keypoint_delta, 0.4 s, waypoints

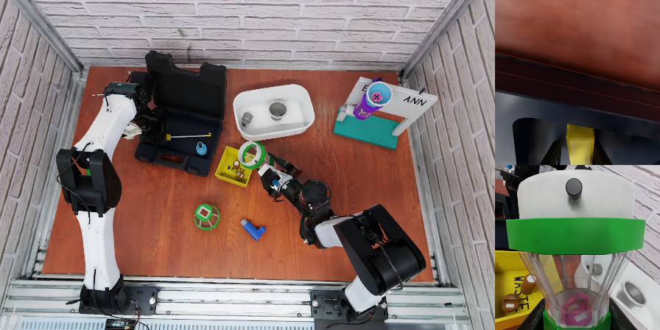R 56 797 297, -64 15 75, 63 -45 63, 44. L -261 887 413, 18 98 -2, -3 3 100, 25. Camera 911, 1 94 34, 100 -1 0

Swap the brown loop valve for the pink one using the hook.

R499501499529479529473518474 L502445497501498502500501511
